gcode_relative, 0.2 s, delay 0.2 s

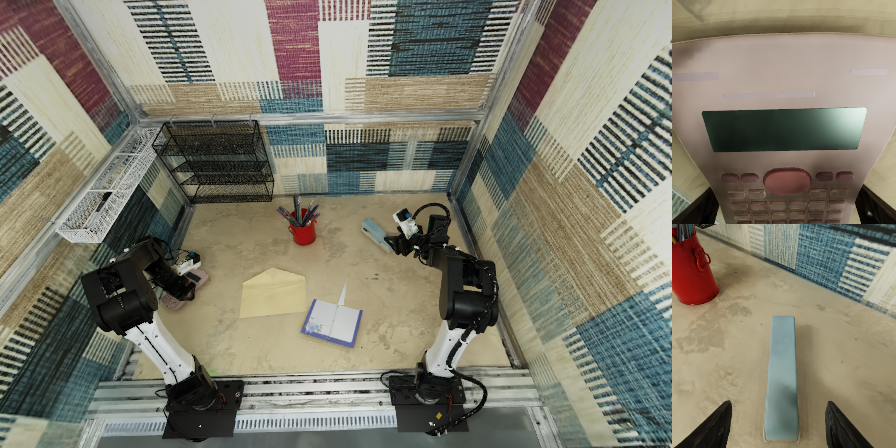R 460 -269 103, 68 56 -47, 64 -77 0, 64. L 313 470 14, 0 -1 -100, -50 -86 0, 92. Camera -132 -74 906, 63 1 -78, -2 -100 -2

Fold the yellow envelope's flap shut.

T1 G91 G1 X0.0 Y0.0 Z0.0 A0.0 B0.0 C0.0 S64.8
T2 G91 G1 X-0.1 Y-0.3 Z0.3 A0.0 B0.0 C0.0 S92.4
